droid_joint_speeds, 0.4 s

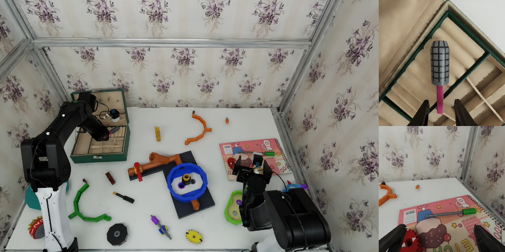R joints 5 91 8 75 20 1, 347 -324 114, 96 -24 -12, -24 -97 2, 89. L joints 2 130 114 -60 6 47, 499 306 75, 25 -11 -96, -70 -71 -10, 32. Camera -113 -62 867, 65 -1 -76, 0 -100 2

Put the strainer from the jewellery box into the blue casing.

[0.00, 0.00, 0.00, 0.00, 0.00, 0.00, 0.00, -0.01, 0.00, 0.00, 0.00, -0.01, 0.00, 0.95]
